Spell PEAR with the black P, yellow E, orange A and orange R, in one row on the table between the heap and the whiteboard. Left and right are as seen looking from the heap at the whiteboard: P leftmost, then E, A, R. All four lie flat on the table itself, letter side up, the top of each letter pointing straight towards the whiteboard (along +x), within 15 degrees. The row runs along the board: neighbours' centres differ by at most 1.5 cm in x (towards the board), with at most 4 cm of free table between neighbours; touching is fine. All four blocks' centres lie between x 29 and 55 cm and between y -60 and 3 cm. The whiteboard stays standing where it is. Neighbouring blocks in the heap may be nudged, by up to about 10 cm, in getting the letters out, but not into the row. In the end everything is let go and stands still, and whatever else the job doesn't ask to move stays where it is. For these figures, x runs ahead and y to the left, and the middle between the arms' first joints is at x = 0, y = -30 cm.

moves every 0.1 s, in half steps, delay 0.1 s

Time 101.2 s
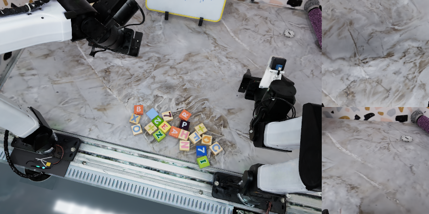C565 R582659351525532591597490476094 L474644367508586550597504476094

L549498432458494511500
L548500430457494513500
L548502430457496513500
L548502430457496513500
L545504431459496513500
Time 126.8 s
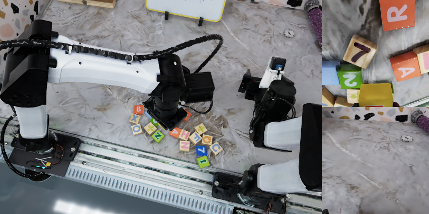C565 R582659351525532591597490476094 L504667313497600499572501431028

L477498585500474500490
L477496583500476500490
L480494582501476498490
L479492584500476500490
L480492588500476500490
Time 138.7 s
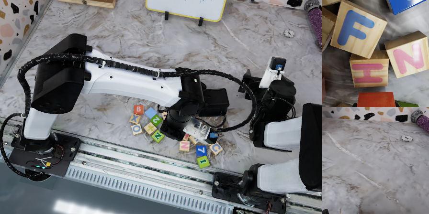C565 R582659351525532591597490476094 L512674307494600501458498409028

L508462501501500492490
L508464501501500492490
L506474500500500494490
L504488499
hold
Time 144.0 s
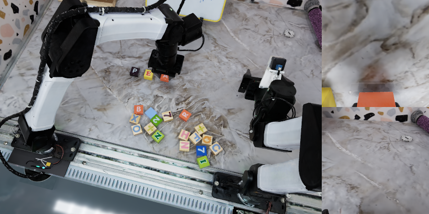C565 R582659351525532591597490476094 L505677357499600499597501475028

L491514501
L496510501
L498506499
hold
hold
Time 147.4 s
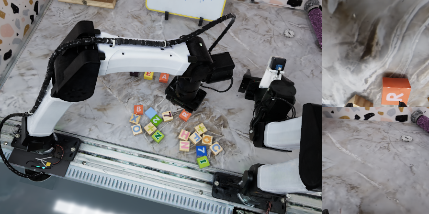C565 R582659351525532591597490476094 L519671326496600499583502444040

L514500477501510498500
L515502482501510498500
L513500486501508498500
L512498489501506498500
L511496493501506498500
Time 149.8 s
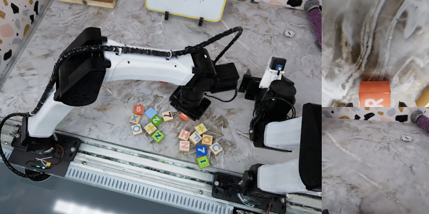C565 R582659351525532591597490476094 L522675322498600500580501440040

L491526497
L491526497
L491522497
L491518497
L489514496
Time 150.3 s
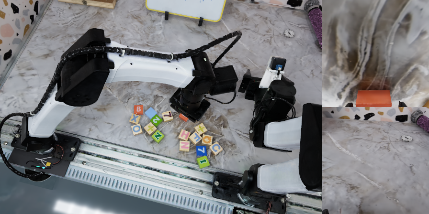C565 R582659351525532591597490476094 L522677322499600500580501440040

L489512496
L489512496
L489512496
L491510497
L494506498
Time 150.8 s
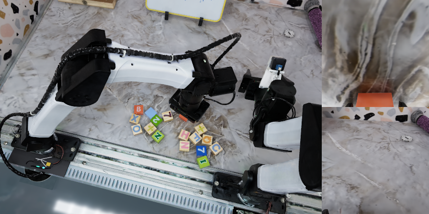C565 R582659351525532591597490476094 L522679322498600499580501440040

L496502499
hold
hold
hold
hold
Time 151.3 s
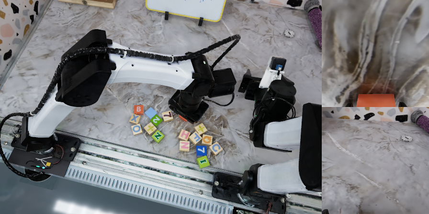C565 R582659351525532591597490476094 L521679322497600499580502440040

hold
L501498503500502500478
L499498502500502500478
L499498502500502500488
L500498500500502500490
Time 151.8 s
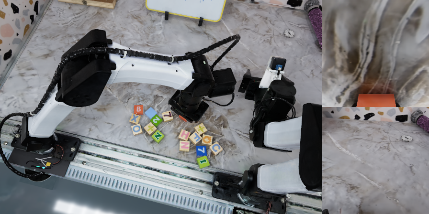C565 R582659351525532591597490476094 L521679322497600499580502440029

L500498500500502500490
L500498500500502500490
L500478500
L500460500
L502442501
L504428501
L502442501
L496460499
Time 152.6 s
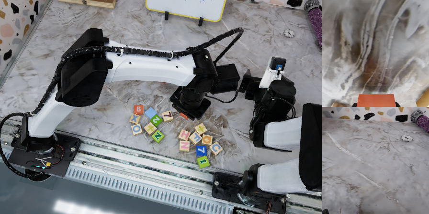C565 R582659351525532591597490476094 L522674322497600499580502440029

L494472498
L498474499
L502474501
L502474501
L504474501
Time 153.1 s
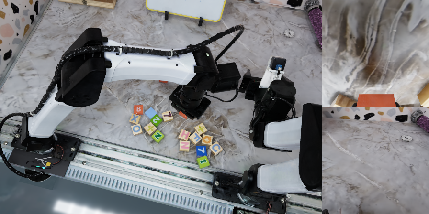C565 R582659351525532591597490476094 L521673322495600499580504440029

L506476502
L506480502
L504490501
hold
L498504499
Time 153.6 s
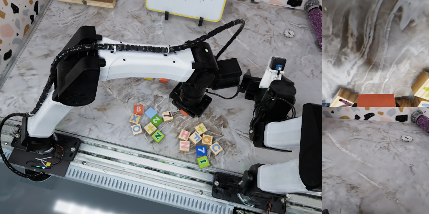C565 R582659351525532591597490476094 L522669322498600499580502439029

L498504499
L498504499
L498504499
L498504499
L498504499
L498504499
L498504499
L498504499
L498504499499546502490
L498504499499594502490
L497504520499598502490
L493502538499582502490
L493502557499568502490
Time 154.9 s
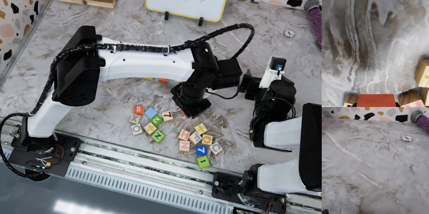C565 R582659351525532591597490476094 L522669322497600500555501416029

L493500576500560500490
L495502581500560500490
L494508578499560502490
L493516574499562504490
L490522571498562506490
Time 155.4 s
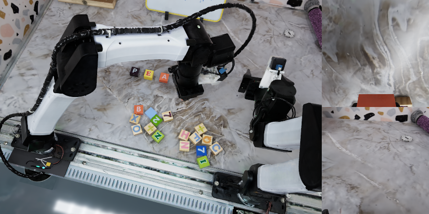C565 R582659351525532591597490476094 L520666335500600501522501402029

L490528573497562508490
L490530571498562506490
L494528549496546505490
L493536538496540505490
L498542531494536504490
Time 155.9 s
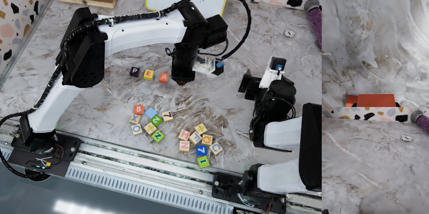C565 R582659351525532591597490476094 L518668348499600502490502400029

L500544530495530502490
L500548525495520502490
L502546518496512501490
L506546508496508501490
L504550506
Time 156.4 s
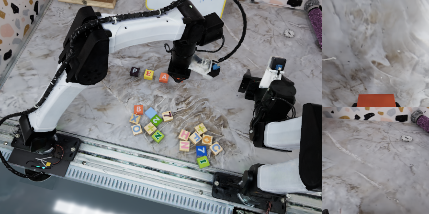C565 R582659351525532591597490476094 L517671352498600502476501403029

L502554505
L501550503
L501550504
L501550504
L501546504
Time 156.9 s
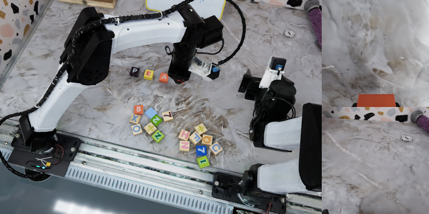C565 R582659351525532591597490476094 L517674352498600502474501403029

L499544504
L499538504
L497536503
L499534504
L499534504
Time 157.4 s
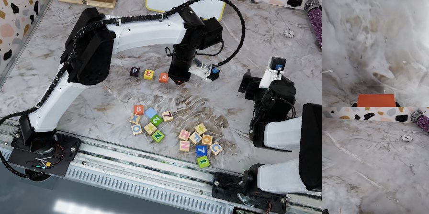C565 R582659351525532591597490476094 L518675353498600502474501403029

L497530501
L499518497
L501506496
L503500497
L503500497
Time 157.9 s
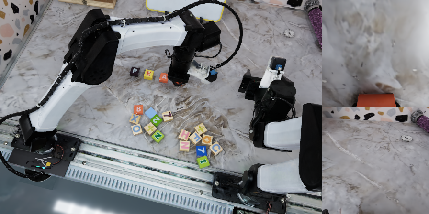C565 R582659351525532591597490476094 L517679353496600500475499403029

L503500497
L503500497
L503500497
L503500497
hold
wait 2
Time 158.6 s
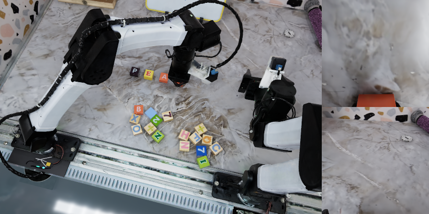C565 R582659351525532591597490476094 L517679353498600499475499403029

hold
hold
L497500501502500501515
L497500503502498501515
L497500503502498501511
L497498503
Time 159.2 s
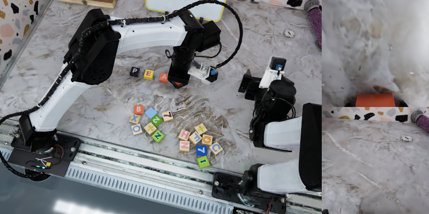C565 R582659351525532591597490476094 L517680353497600499475498403042

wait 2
L499474502
L500450500
L495416502
L492388506
L468374508
L444364508
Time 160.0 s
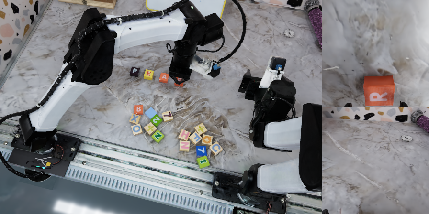C565 R582659351525532591597490476094 L518672354498600500475499403042

L424372512
L420380517
L437412510
L453448503
L467474497
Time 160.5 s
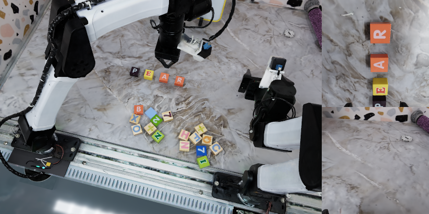C565 R582659351525532591597490476094 L506654357498600500477500403042

L473484497
L476478502
L478470507504502495500
L490464509505502491500
L495464507505502491500
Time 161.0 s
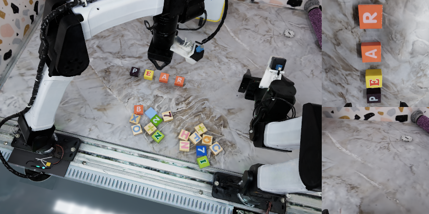C565 R582659351525532591597490476094 L502656356494600498476496403042

L498468506505502491500
L499470504505502493500
L499468504505502493500
L499468504505502493500
L499470504505500493500
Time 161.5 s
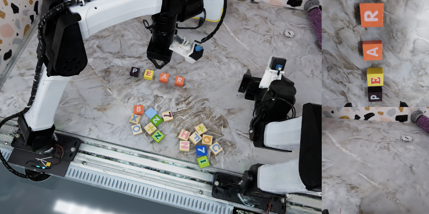C565 R582659351525532591597490476094 L502655357495600499475498403042

L499478504502500494500
L499490502
hold
hold
hold
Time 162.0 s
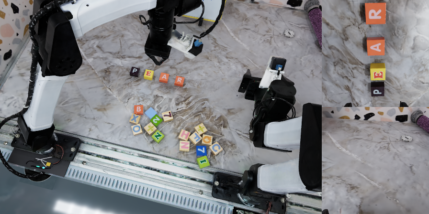C565 R582659351525532591597490476094 L501652357498600501475500403042

hold
hold
L503504499
L503504499
L503504499
L501508498
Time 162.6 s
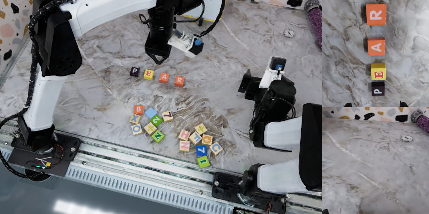C565 R582659351525532591597490476094 L502651358499600501475500403042

L499508497
L501508498
L501508498
L500508500
L500508500
L500504500
hold
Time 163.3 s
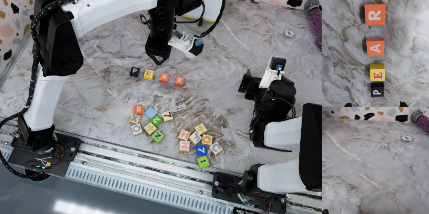C565 R582659351525532591597490476094 L502651357498600500475499403042

hold
hold
hold
hold
hold
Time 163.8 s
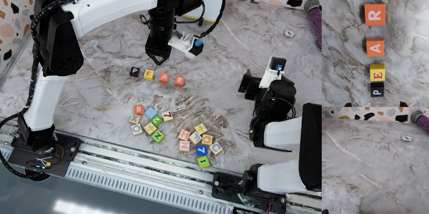C565 R582659351525532591597490476094 L502652357498600500475499403042

hold
hold
hold
hold
hold
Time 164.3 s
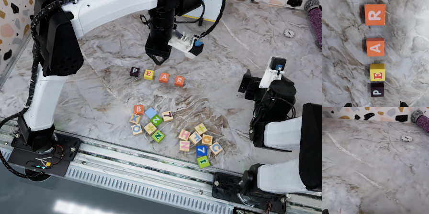C565 R582659351525532591597490476094 L502652357498600500475499403042

done
